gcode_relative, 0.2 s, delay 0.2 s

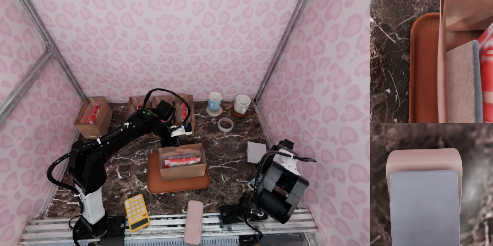R 141 -449 49, 3 -9 -100, -91 -42 1, 69. L 299 -37 169, 3 -48 -88, -100 -2 -2, 32. Camera -137 -26 881, 61 -7 -79, -10 -100 1

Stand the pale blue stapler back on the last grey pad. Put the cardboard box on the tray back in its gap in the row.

T1 G91 G1 X-1.1 Y1.6 Z1.3 A0.4 B0.2 C-0.1 S25.6
T2 G91 G1 X-1.6 Y-0.9 Z-9.7 A0.1 B0.7 C-0.3 S32.1
